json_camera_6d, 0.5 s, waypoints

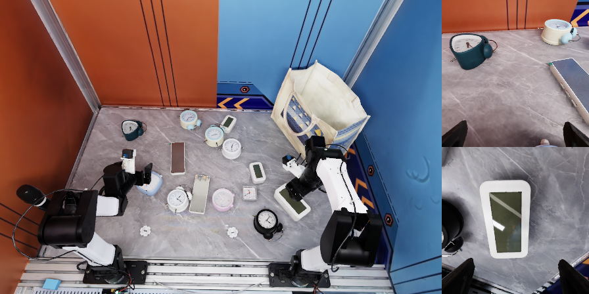R 289 156 922, -1 52 85, 83 -47 30, 85. L -327 69 1022, 14 -51 85, 99 14 -8, 94. Camera 964, 3 -57 -82
{"right": {"position": [0.289, 0.156, 0.922], "rotation": [-0.556, -0.713, 0.427, 0.831, -0.470, 0.298], "gripper": 0.085}, "left": {"position": [-0.327, 0.069, 1.022], "rotation": [0.081, -0.851, -0.519, 0.987, 0.142, -0.079], "gripper": 0.094}}

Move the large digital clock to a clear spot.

{"right": {"position": [0.276, 0.178, 0.938], "rotation": [-0.565, -0.679, 0.469, 0.825, -0.450, 0.343], "gripper": 0.088}, "left": {"position": [-0.327, 0.069, 1.022], "rotation": [0.081, -0.850, -0.520, 0.987, 0.142, -0.079], "gripper": 0.094}}
